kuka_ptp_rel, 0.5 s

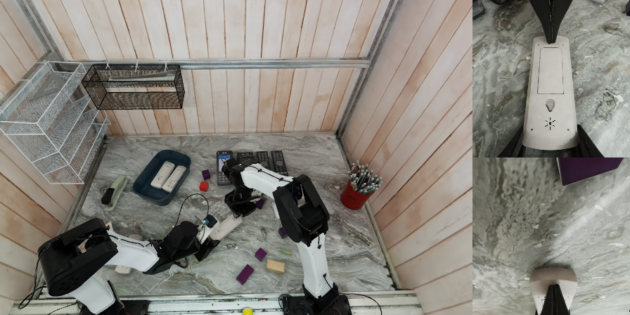R joints 33 118 86 -59 -11 82, 303 -72 29, -13 16 -98, -77 -64 -1, 0. L joints -52 95 24 32 -2 -3, 228 17 13, 50 -60 -63, -77 -64 1, 48. Camera -138 -68 891, 64 -1 -77, -2 -100 -1

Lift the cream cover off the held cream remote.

R: PTP_REL {A1 2.39, A2 0.17, A3 0.10, A4 -0.61, A5 -3.51, A6 0.41}
L: PTP_REL {A1 0.04, A2 -0.05, A3 -0.06, A4 -0.28, A5 -0.15, A6 0.24}
L: GRIP(41.5)
